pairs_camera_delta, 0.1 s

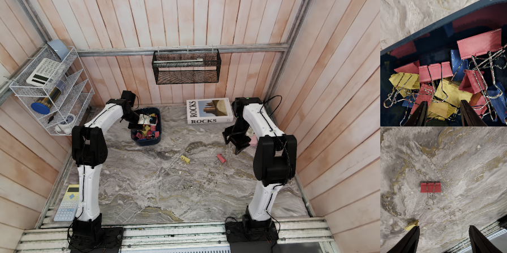R 193 95 850, -12 71 69, 53 64 -56, 62. L -252 -5 1032, 33 36 88, -13 93 -33, 39. Camera 857, -2 -64 -77

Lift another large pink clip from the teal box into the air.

R: position x=+0 y=+0 z=+0 rotation rx=-0.1 ry=+0.0 rz=+0.0 grip=+1 | L: position x=+7 y=+0 z=+7 rotation rx=+0.7 ry=+0.1 rz=-0.1 grip=+1
